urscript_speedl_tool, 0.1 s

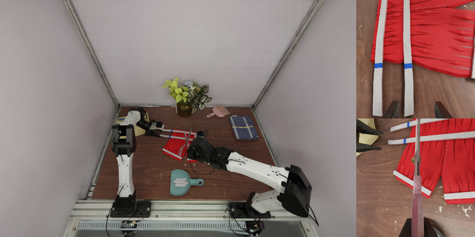R 65 733 356, -41 75 52, 88 48 0, 9. L -127 834 539, 72 69 -9, -21 9 -97, 36. Camera 895, 0 78 63, 100 0 0

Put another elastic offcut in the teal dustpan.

speedl(in_tool([0.000, 0.000, 0.000, 0.00, 0.00, 0.00]), a=5) # right
rq_move(255) # right
speedl(in_tool([-0.043, -0.010, 0.031, -0.01, 0.06, 0.01]), a=5) # left
rq_move(157) # left
